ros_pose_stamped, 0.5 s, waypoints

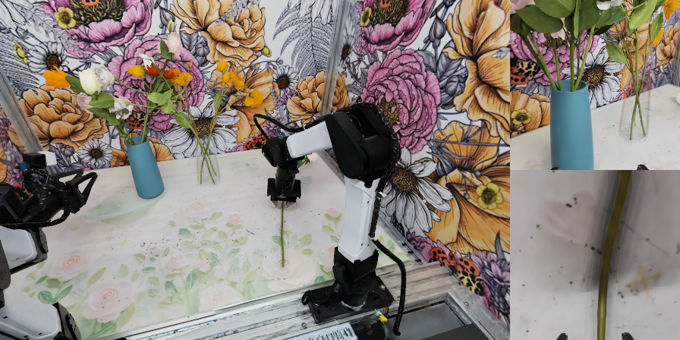R 329 -242 43, 20 -5 -98, -32 -95 -1, 32. L 338 286 244, 82 -57 8, -58 -82 2, 45. Camera -284 7 633, 80 -20 -57, -25 -97 0
right_pose: {position: {x: 0.3289, y: -0.2419, z: 0.0426}, orientation: {x: 0.981, y: -0.162, z: 0.103, w: 0.009}}
right_gripper: {position: 0.0321}
left_pose: {position: {x: 0.3384, y: 0.2861, z: 0.2438}, orientation: {x: 0.650, y: -0.199, z: 0.698, w: 0.227}}
left_gripper: {position: 0.0448}

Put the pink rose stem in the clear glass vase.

right_pose: {position: {x: 0.3266, y: -0.2442, z: 0.0199}, orientation: {x: 0.982, y: -0.161, z: 0.099, w: 0.015}}
right_gripper: {position: 0.0318}
left_pose: {position: {x: 0.3383, y: 0.2862, z: 0.2439}, orientation: {x: 0.650, y: -0.199, z: 0.698, w: 0.227}}
left_gripper: {position: 0.0453}
